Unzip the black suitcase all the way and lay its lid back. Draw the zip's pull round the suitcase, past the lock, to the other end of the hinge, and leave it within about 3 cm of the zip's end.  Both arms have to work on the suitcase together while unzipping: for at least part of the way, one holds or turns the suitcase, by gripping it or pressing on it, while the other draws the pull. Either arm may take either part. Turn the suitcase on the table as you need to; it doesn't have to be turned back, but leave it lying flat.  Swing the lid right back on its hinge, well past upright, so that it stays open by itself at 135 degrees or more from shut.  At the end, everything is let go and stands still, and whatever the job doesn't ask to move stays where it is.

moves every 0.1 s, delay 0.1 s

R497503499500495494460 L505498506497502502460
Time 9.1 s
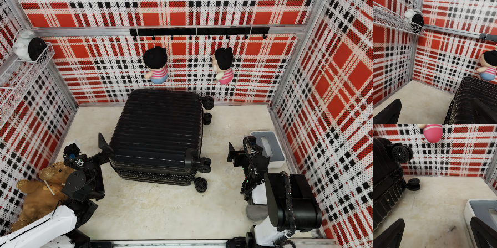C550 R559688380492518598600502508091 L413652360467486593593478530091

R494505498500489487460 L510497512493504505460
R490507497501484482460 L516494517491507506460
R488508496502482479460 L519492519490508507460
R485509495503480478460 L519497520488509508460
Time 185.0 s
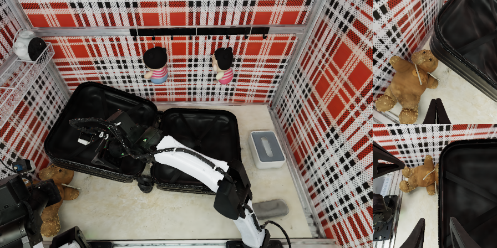C550 R426648342416553507508500600036 L390660320467563570590499543000

R502501505502503499500
R499508503
R499508501
R498508500
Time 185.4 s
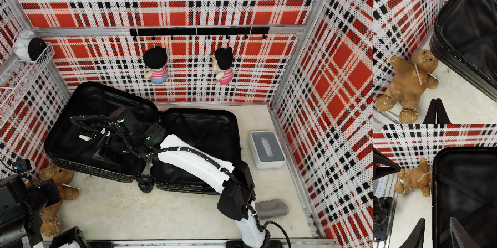C550 R427646343416553511511497599036 L390660320467563570590499543000

R498508499
R498507499
R498507499
R498506500
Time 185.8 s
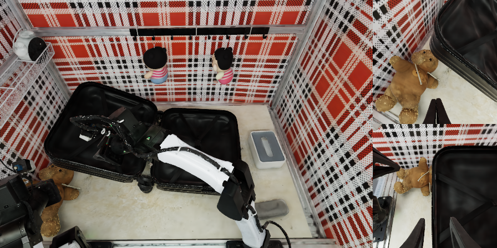C550 R427647343416553511511497599036 L390660320467563570590499543000

R499505500
R498504500
R498503500
R498503500
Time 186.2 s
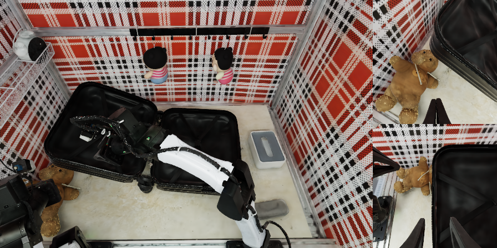C550 R427647343416554511511497599036 L390660320467563570590499543000

R499503501
R499502500
hold
hold
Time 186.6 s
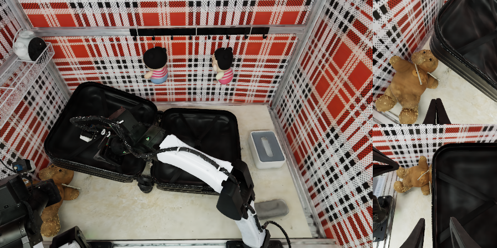C550 R427648343417554511511498599036 L390660320467563570590499543000

hold
hold
hold
hold
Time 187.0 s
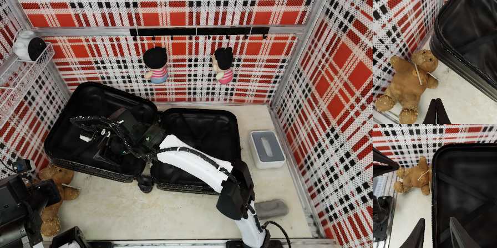C550 R427648343416554511511498599036 L390660320467563570590499543000

hold
hold
hold
hold
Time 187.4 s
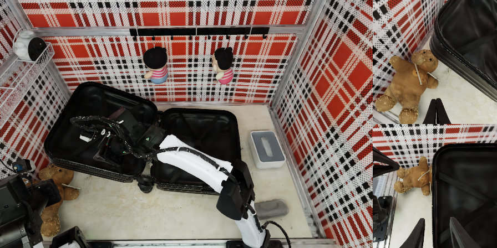C550 R427648343416554510511498599036 L390660320467563570590499543000

hold
hold
hold
hold
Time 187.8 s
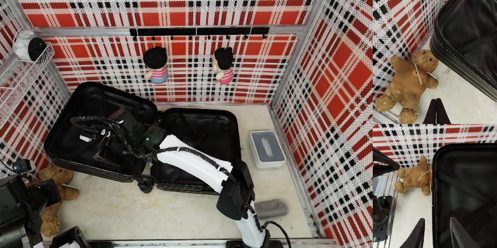C550 R427648343416554510511498599036 L390660320467563570590499543000

done
